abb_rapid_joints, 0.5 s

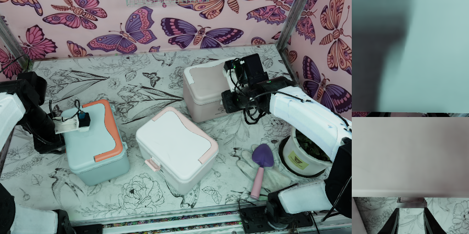R joints 15 78 57 -35 3 2, 340 -221 145, 55 10 -83, 21 -98 3, 31. L joints 3 83 67 -74 2 76, 242 310 131, 1 -4 -100, -96 -29 0, 43. Camera -128 5 782, 55 -6 -83, -10 -99 0
T_ROB_R: MoveAbsJ [14.7,77.9,57.0,-34.6,3.4,1.9], vmax, fine, tool0;
T_ROB_R: g_MoveTo 30.8;
T_ROB_L: MoveAbsJ [3.1,82.6,67.1,-73.8,1.8,76.0], vmax, fine, tool0;
T_ROB_L: g_MoveTo 42.6;

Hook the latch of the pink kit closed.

T_ROB_R: MoveAbsJ [13.8,98.0,84.7,-70.5,1.1,2.6], vmax, fine, tool0;
T_ROB_R: g_MoveTo 29.8;
T_ROB_L: MoveAbsJ [13.7,81.1,62.9,-71.2,18.1,85.4], vmax, fine, tool0;
T_ROB_L: g_MoveTo 29.9;
